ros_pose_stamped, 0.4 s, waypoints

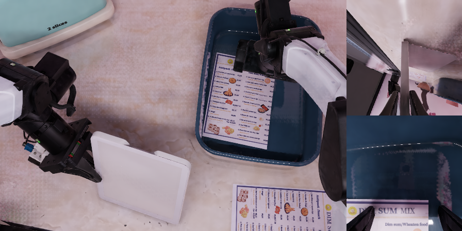R 482 -153 18, 38 0 -93, -4 -100 -1, 85. L 159 140 94, -32 -64 -70, 94 -15 -29, 14. Camera 8 -28 808, 37 7 -93, 18 -98 0
right_pose: {position: {x: 0.4824, y: -0.1525, z: 0.0180}, orientation: {x: -0.981, y: 0.019, z: -0.192, w: 0.002}}
right_gripper: {position: 0.0852}
left_pose: {position: {x: 0.1592, y: 0.1401, z: 0.0939}, orientation: {x: 0.665, y: 0.638, z: -0.366, w: 0.132}}
left_gripper: {position: 0.0141}

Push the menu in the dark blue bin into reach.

right_pose: {position: {x: 0.4683, y: -0.1166, z: -0.0039}, orientation: {x: -0.986, y: -0.005, z: -0.168, w: 0.012}}
left_pose: {position: {x: 0.1591, y: 0.1420, z: 0.0921}, orientation: {x: 0.669, y: 0.640, z: -0.358, w: 0.124}}
left_gripper: {position: 0.0000}
